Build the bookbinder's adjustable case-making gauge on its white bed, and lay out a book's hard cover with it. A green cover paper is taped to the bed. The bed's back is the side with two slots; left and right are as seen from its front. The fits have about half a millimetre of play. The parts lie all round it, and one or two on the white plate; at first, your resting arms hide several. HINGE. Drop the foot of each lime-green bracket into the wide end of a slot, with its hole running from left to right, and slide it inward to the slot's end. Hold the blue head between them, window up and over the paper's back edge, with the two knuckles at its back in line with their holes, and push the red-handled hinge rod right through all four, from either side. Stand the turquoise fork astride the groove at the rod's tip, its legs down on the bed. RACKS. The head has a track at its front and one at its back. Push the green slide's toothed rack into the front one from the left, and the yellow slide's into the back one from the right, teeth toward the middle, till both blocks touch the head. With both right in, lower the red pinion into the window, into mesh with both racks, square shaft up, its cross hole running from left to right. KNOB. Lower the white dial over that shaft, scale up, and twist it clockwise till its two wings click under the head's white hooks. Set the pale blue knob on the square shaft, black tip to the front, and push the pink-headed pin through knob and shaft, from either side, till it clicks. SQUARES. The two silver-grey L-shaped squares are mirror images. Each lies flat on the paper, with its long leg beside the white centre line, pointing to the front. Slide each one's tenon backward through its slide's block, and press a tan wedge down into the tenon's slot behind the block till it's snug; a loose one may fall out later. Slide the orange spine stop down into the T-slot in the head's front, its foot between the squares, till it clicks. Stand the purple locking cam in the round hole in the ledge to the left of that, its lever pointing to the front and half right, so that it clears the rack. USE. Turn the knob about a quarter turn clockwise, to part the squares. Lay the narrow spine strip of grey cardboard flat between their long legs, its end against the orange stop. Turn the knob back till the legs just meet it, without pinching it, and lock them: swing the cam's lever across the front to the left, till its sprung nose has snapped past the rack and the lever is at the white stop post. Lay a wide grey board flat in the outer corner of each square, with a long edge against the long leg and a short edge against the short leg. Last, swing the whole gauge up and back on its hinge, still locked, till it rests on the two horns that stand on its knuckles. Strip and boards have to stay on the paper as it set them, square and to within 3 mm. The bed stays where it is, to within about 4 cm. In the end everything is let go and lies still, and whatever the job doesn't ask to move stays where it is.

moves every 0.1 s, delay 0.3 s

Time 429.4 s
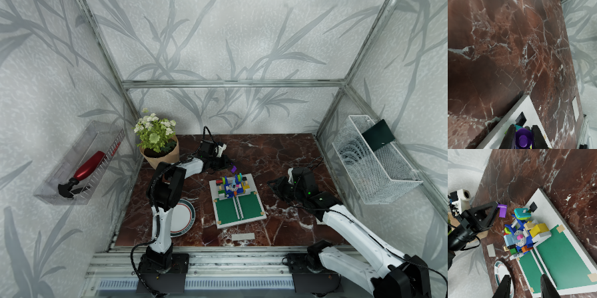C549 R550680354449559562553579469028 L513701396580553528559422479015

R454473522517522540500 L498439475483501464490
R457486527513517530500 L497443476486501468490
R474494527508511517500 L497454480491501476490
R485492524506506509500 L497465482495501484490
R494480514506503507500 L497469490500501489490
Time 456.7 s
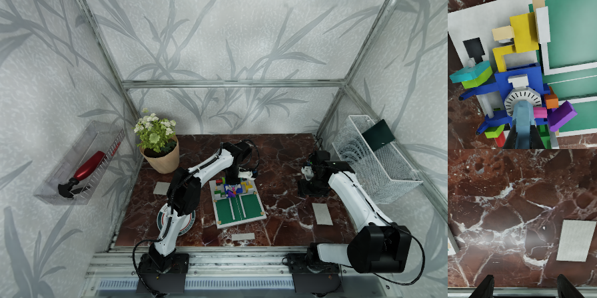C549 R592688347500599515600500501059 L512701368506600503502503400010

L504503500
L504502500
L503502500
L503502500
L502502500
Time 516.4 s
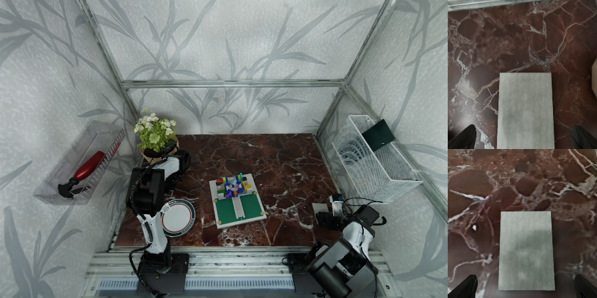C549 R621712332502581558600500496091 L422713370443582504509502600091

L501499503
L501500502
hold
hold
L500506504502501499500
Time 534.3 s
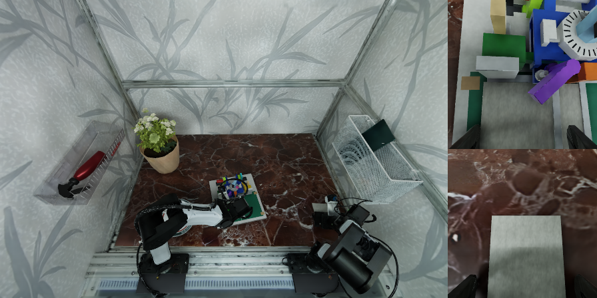C549 R621722336503581559600500496091 L504717344501581559597485520081

hold
R499501499500500501460
R499501498500500501460
R499501499500500500460
R500501499499500500460
R500501498499500500460
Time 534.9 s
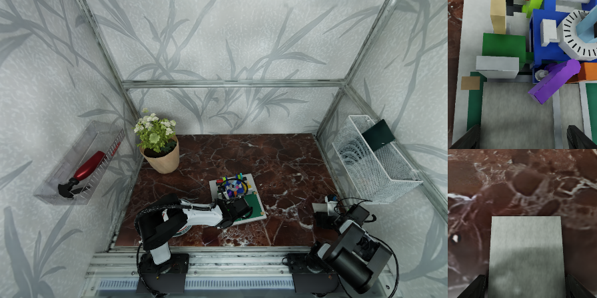C549 R621722336503581559600500496070 L504717344501581559597485520081

R500501498499500500460
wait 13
R491498490496502505490 L498498499500500500500
R483495481492504509490 L494496497499500501500
R471485477491508508490 L490491495497502503500
R463476478492512507490 L485486493496503504500
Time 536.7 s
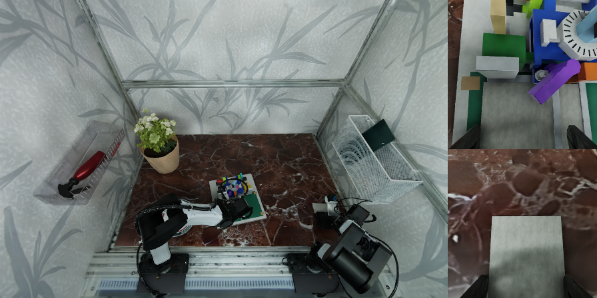C549 R621722336503581559600500496070 L504717344501581559597485520081

R454473493498513502490 L471478488491507507500
R453475506504515499490 L457470486487511509500
R443478516508512501490 L435464488484515510500
R439481520511512504490 L419465486480518512500
R433481521511509506490 L410470484477520513479
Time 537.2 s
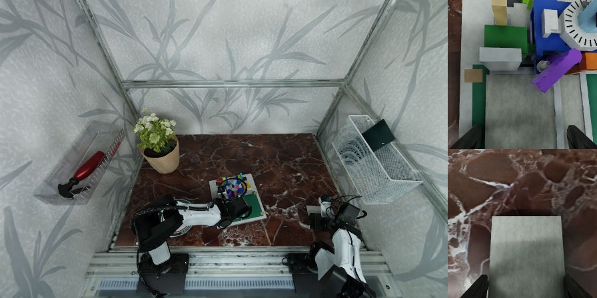C549 R607714331503584554600499496070 L502715342503585553598486517081

R428477525512507508490 L410474482475522513479
R423473528512505509490 L413474482476522512488
R414467532514503512490 L418469485477522509500
R408467532514502514490 L425466489482519507500
R404471528512500514490 L429467491485516506500
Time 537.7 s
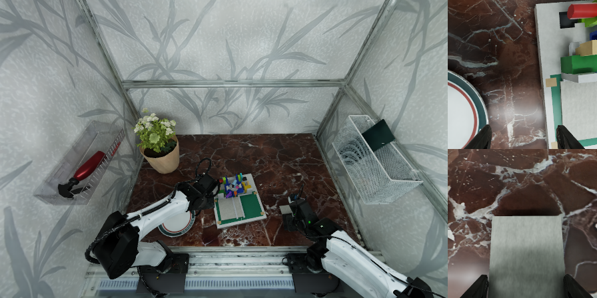C549 R574714331498586551599494514070 L470701343502596529599494510061

R412478528511500515490 L443475491489511505500
R421486528509499515490 L455482492492507505500
R446495527508501513490 L475488491495505504500
R462500526507502512490 L487490492498504503500
R476500521506503510490 L494492492499503502500
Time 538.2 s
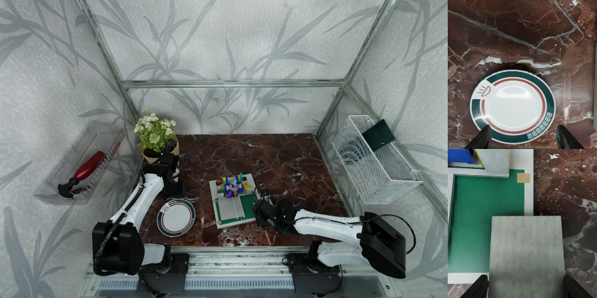C549 R547712336493585553597493523070 L445691347501599516600498506061

R482500518505503509490 L494492492499502502500
R485495515505503508490 L494492492499502503500
R487494513504503508490 L494492492499502503500
R488493510504502507490 L494492493500502503500
R489493510504502507490 L494493493500502503500
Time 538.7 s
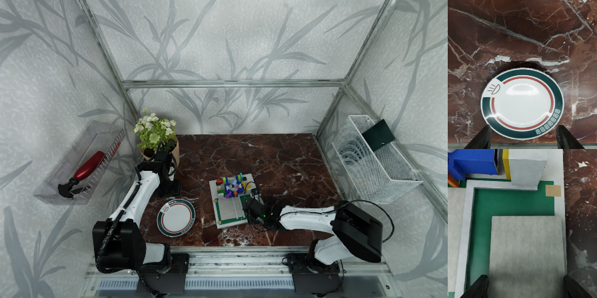C549 R540717340491584554597495523070 L442690347501599514600498504061

R489493509503502507490 L494493494500502503500
R489493509503502507490 L495494495
R490493508503502506490 L496494497
R491494506503501505490 L497496499
R493495505502501504490 L498499500
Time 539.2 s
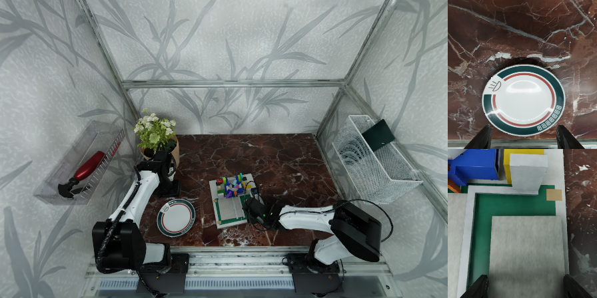C549 R539717341491583555597496523070 L442690346501599512600499502061

R495496503501501503490
R497498502
R498498501
R499498501
hold
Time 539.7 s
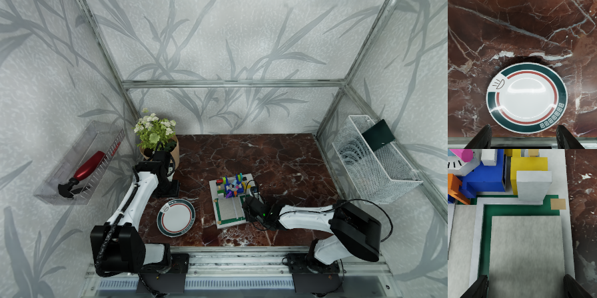C549 R537716343487581557598500522070 L441688345499599513600501502061

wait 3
R499502500
R498503501500500501490
R498506501
R498508501
R499508500
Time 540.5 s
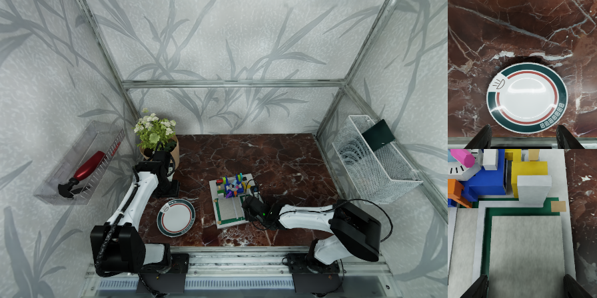C549 R537715343487581557598500521070 L441688345499599513600501502061

R501509499500500499490
R502508498
R504509497
R504507497
R504506497
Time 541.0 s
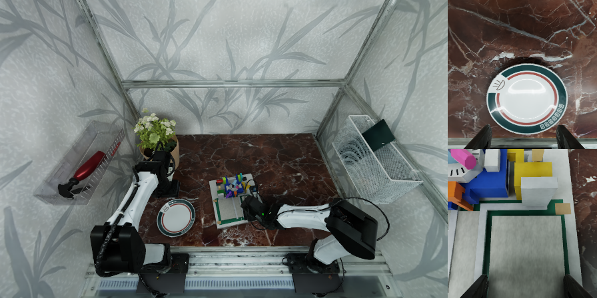C549 R535716344487580558598501521070 L441688345499599514600501502061

R505506497
R505506497
R505506497
R504505498
R502502499
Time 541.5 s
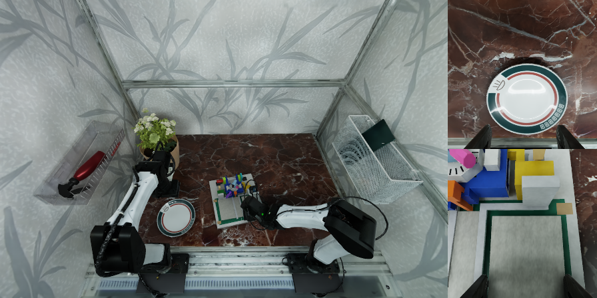C549 R535717344486580558598501521070 L441688345499599514600501502061

R502502499
R502502499
R502502499
R502502499
R502502498
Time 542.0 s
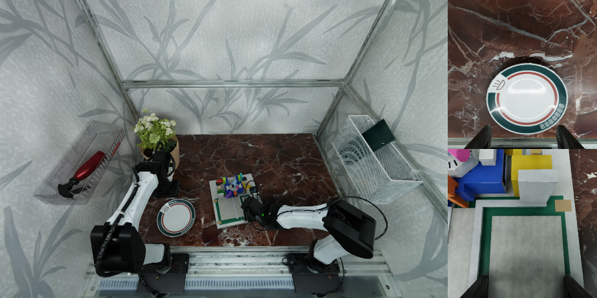C549 R536718344487580558598501521070 L441688345499599513600501502061

R502502498
R502502498
R502502499
R502502499
R502502500
R501502501
R500502503
R499502504499499499490
R499502506
R498502508
R498501509
R498501508
R498501506
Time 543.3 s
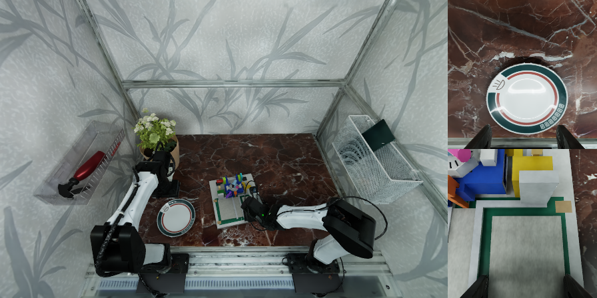C549 R536718344487580558598500522070 L441688345499599513600501502061

R498501504
R498501504
R498501504
R498501504
R498501503
R498501503
R498501503
R498501503
R498501503
R498501503
R498501503
R498501503
R499501504
R499501504
R499501505
R499501504
R499501504
R499501503
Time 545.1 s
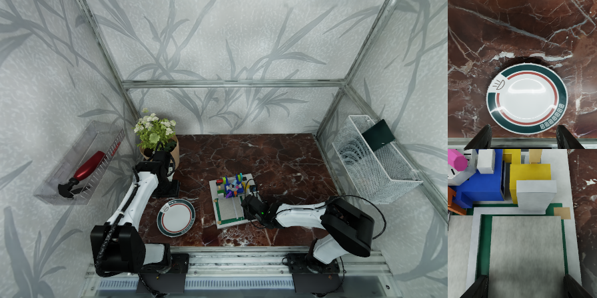C549 R536718346487580559598500521071 L441688345499599513600501502061

R499501503
R499501502
R499501502
R499501502
R499501502
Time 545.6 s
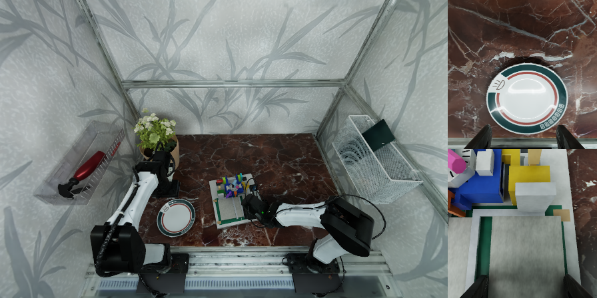C549 R536718347487580559598500521071 L441688345499599513600501502061

R499501502
R499501502
R499501502
R499501502
R499501502
R499501502
R499501502
R499501502
R499501502498500499514
R499501502498500499511
R499501502498500499510
hold
R499501498
R499501498
R498500498498499500500
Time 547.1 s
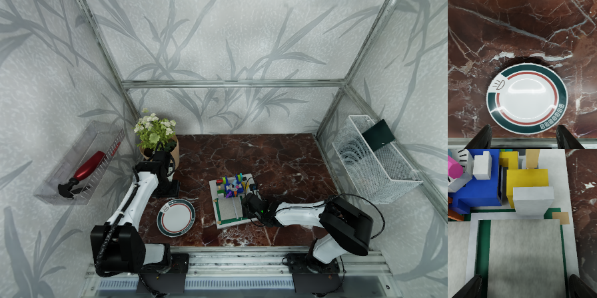C549 R536718348488580559598500520081 L441688345499599513600501502061

R496500498498498501500
R494498500499497506500
R492496503499497510500
R493494505499497513500
R494493506499498515500
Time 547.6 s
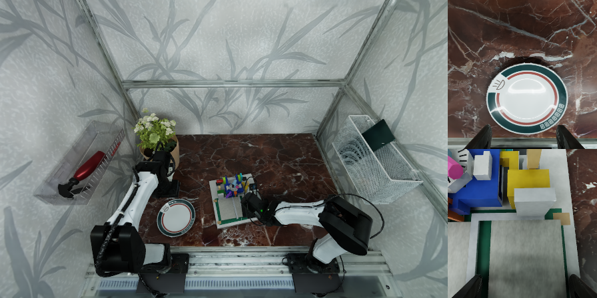C549 R536718348488581558598500520081 L441688345499599513600501502061

R498494505499500513500
R501496503499501510500
R501497501500500507500
R501498499500500505500
R500498498500500504500
